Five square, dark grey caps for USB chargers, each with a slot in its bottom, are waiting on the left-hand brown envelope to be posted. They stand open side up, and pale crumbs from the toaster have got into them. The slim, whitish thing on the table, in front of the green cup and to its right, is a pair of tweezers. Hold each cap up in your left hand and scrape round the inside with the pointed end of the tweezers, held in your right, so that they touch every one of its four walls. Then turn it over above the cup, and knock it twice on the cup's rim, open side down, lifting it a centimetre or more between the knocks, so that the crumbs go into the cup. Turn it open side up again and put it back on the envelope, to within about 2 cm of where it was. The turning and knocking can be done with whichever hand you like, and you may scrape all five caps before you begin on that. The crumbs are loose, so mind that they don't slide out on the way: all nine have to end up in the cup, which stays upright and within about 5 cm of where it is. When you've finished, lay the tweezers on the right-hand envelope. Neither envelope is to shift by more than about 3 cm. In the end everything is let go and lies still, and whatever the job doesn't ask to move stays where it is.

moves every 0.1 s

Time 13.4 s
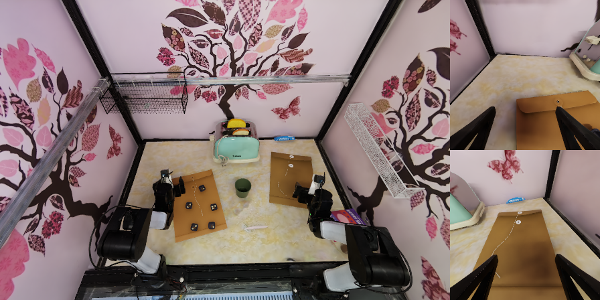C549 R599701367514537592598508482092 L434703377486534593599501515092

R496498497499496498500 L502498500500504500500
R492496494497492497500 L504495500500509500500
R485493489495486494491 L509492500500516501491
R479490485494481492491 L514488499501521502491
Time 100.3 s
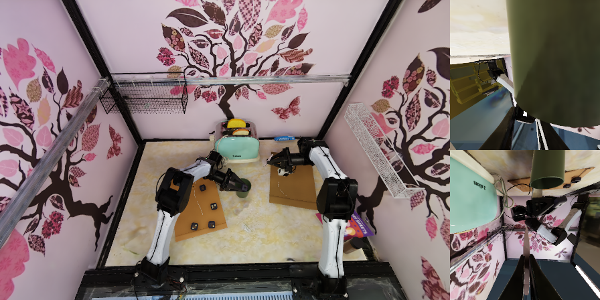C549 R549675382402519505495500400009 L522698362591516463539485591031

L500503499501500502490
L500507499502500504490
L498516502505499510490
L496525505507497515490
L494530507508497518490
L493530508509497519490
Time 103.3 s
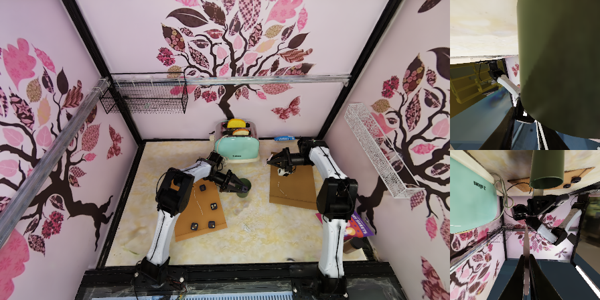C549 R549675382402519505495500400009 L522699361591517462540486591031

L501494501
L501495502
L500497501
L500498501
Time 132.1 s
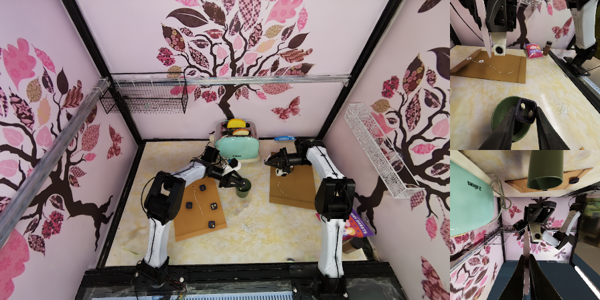C549 R547675382402520503497499400009 L521694367592534481485486402031

R509501504 L500500508505494502490
R507501503 L500501507502488503490
R505503503 L501501508500481503490
R504506502 L501499509498476503490
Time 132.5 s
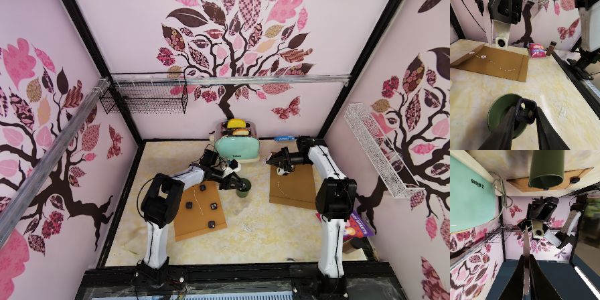C549 R548674382402520504496501400009 L521696365593535487494480402031

R504506502 L503495515499473503490
R504507503 L503492520500471502490
R503508503 L503492522500470502490
R502509503 L501492521500472501490
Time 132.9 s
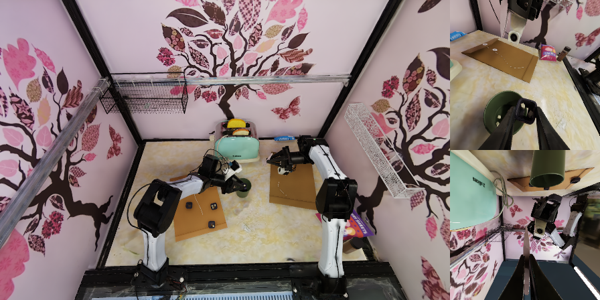C549 R549673382402520504496501400009 L522696364592539504516473405031

R501510502 L500492521501474501490
R500507501 L498492520503480500490
L497493518505486500490
L496493516506490500490
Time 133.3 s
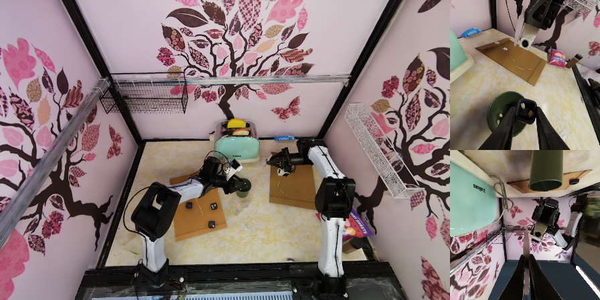C549 R549676382402520504496499400009 L523696366590541515529470409031

L496494513506492500490
L497494512507493500490
L497494511507494499490
L498494509506496499490
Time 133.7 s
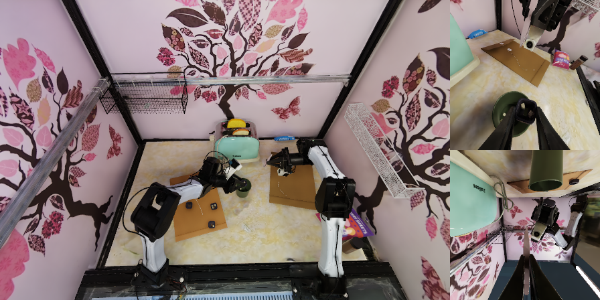C549 R549676382402520504496499400009 L522696368589541520533472410031

L499494507505497499490
L499496505503498499490
L499498502
hold
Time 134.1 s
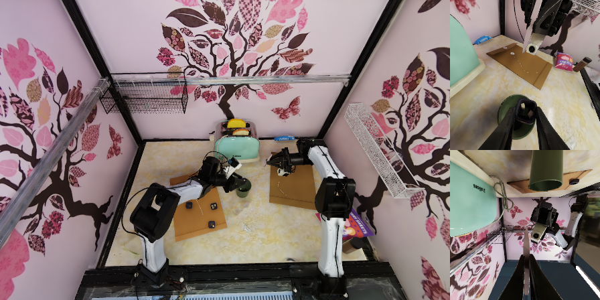C549 R549676382402520504496499400009 L522694370589539523535475410031

hold
hold
hold
L500501499478492495490
L500501499457482489490
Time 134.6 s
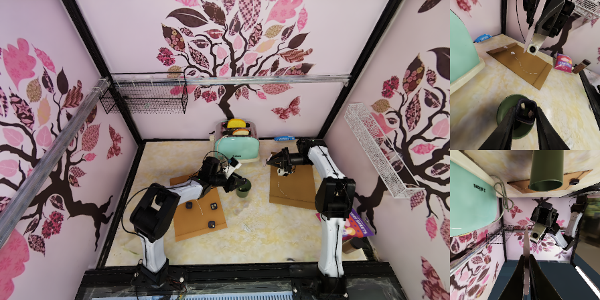C549 R549676383402520504496499400009 L522694370589539524538467413031

L500501499440475484490
L500501499431471482490
L500501499426469481490
L500501499424468480490
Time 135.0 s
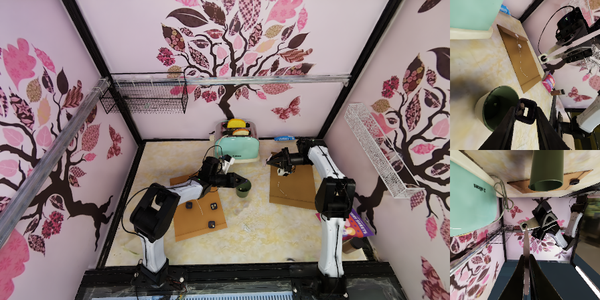C549 R549676383402520504496499400009 L522694370589539524546419463031

L500501499423468480490
L500501499422467480490
L500501499422467480490
L501501499422467480490
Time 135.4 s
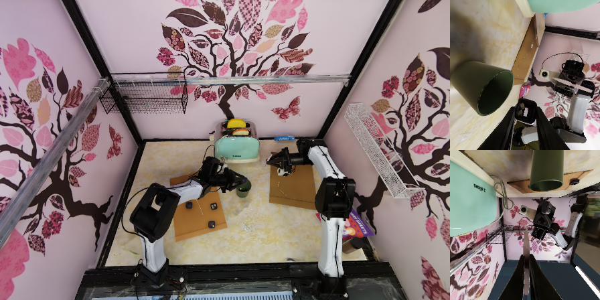C549 R549676383402520504496499400009 L522694370589539524531410531031

L500502500440482484490
L500503500458496486490
L501504500472508488490
L501508503478514489490
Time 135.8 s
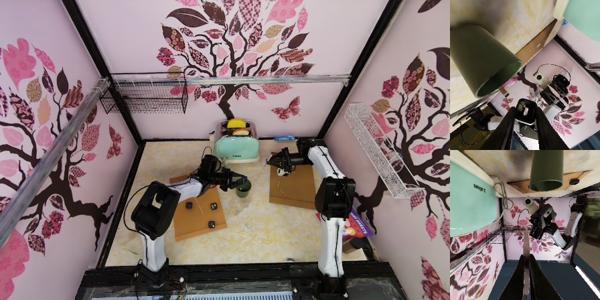C549 R549676383402520504496499400009 L522693371593535516512433573031

L501511501479517490490
L501512496479519490490
L501512493477519491490
L500512492476518493490
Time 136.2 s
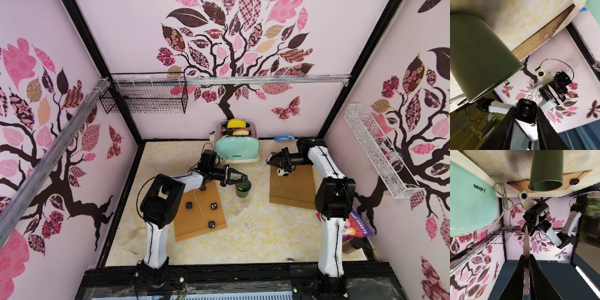C549 R549676383402520504496499400009 L522694372596527500517441579031

L499512492474515495490
L498511492473513497490
L497512487478512498490
L498513484482511499490
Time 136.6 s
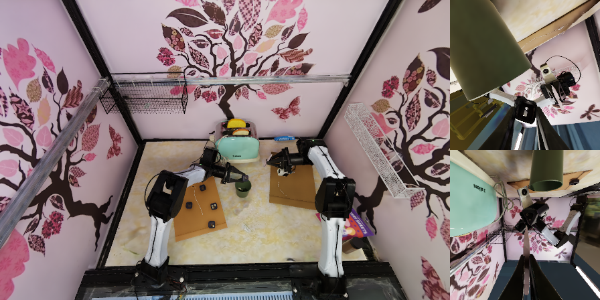C549 R549676383402520504496499400009 L523694372596522483525456586031

L498514479484511499490
L499514478484511500490
L499514479484510500490
L499513482485508500490
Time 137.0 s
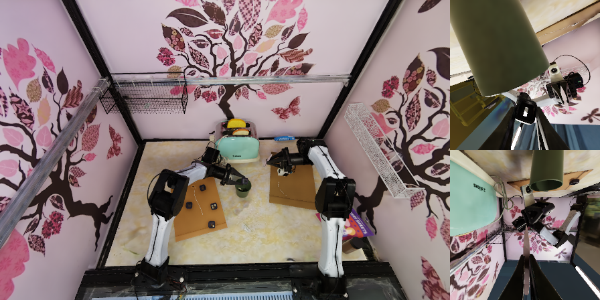C549 R549676382402520504496500400009 L522695368595520474532462587031

L498513482483507501490
L500512482481506502490
L501511485483505501490
L501510483482505502490
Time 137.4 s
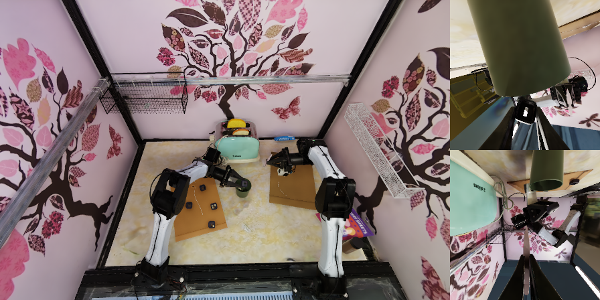C549 R549676382402520504496500400009 L522695365593520470535470589031

L501510484481505502490
L501509487483505502490
L500509488485504501490
L500509489487503500490
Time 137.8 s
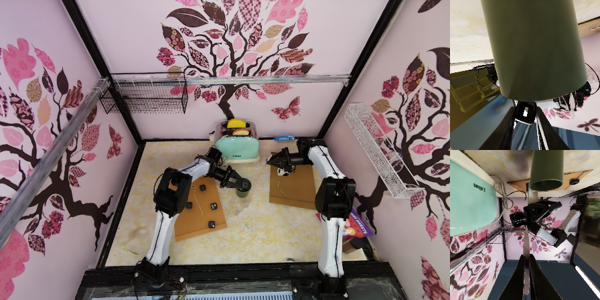C549 R549676382402520504496500400009 L522696364592520466538476589031

L500509490488502500490
L501508492489501499490
L501508493490501499490
L501508493491501499490
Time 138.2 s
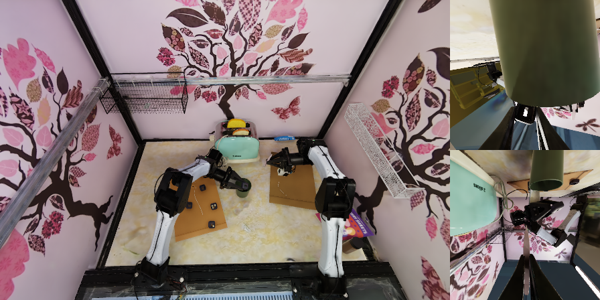C549 R549676382402520504496500400009 L522696363592518465539478590031

L500507495492501500490
L499505496494500501490
L499501498497500501490
L499498499
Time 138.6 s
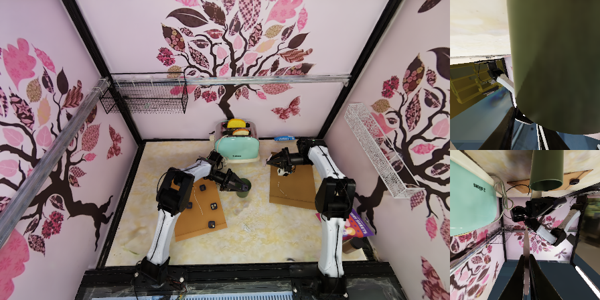C549 R549676382402520504496500400009 L522699362591516463539485591031

L499497500
L500497500
L500497501
L500497501
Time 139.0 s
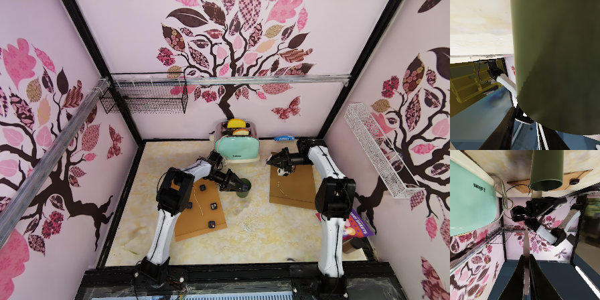C549 R549676382402520504496500400009 L522699362591516463540486591031

L500497501
L500497501
L500497501
L500498501
L500500501502500501490
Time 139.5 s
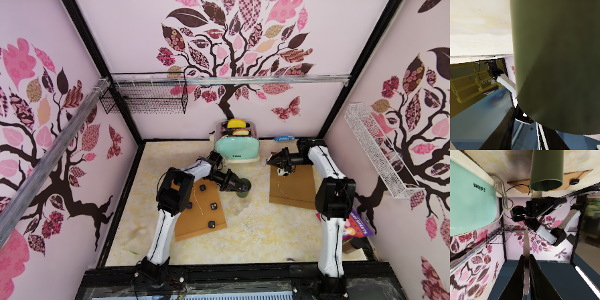C549 R549676382402520504496500400009 L522699361591516463540486591031

L501503500502500503490
L500510502504499507490
L499518504506498512490
L498523506507498515490
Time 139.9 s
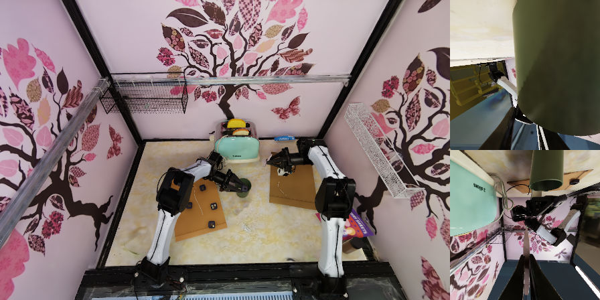C549 R549676382402520504496500400009 L522701362591521463540486591031

L497524507508497516490
L497518506506498512490
L498512504505498508490
L501497500500500499490
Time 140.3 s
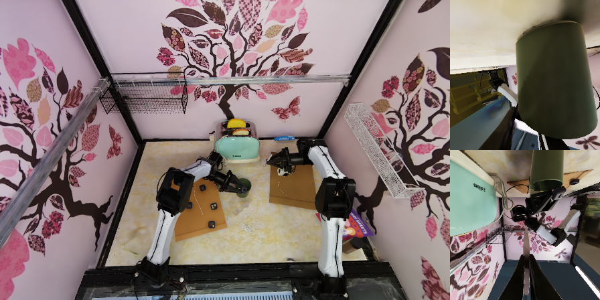C549 R549676382402520504496500400009 L521704363589529465540485591031

L503485497497501492490
L504479495495502489490
L504475494494503486490
L503480495496502489490
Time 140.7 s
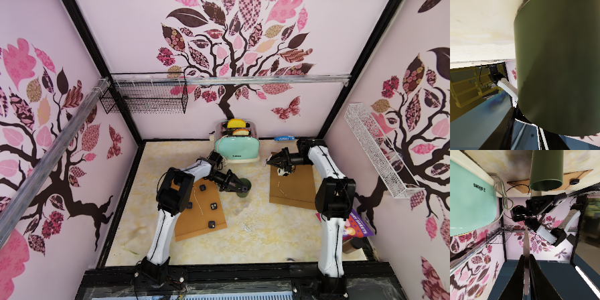C549 R549676382402520504496500400009 L522700362591520463540485591031

L502486497497501493490
L502492499499501496490
L501495499
L501496499
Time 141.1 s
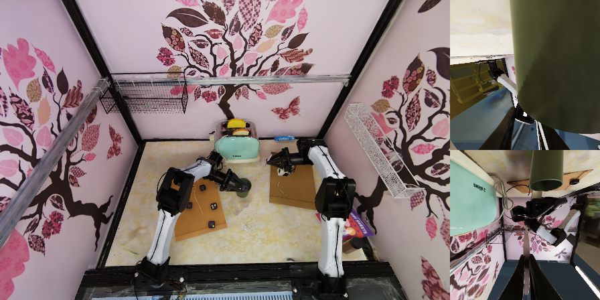C549 R549676382402520504496500400009 L522698361591516462540485590031

L501497499
L501498500
L501498500
hold
